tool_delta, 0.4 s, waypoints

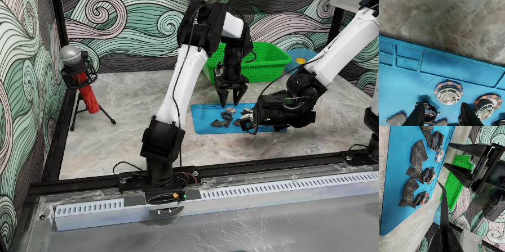R 242 462 897, -16 35 92, -36 -89 28, 8. L 146 520 1038, 0 100 -3, 94 1 35, 44. Camera 557, 1 51 86, 100 -2 0

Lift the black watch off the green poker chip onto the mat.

R500500500500500500492 L503412470492494436508
